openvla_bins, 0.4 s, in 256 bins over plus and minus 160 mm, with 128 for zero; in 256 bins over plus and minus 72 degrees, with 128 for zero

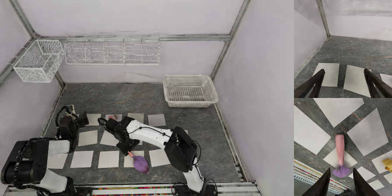R -93 270 817, 0 63 78, 68 -57 46, 50. L -419 100 918, -23 -51 83, 97 -17 16, 92. Camera 883, 1 -63 -78

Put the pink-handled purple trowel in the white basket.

130 134 128 128 128 128 138 128 128 128 128 128 128 255
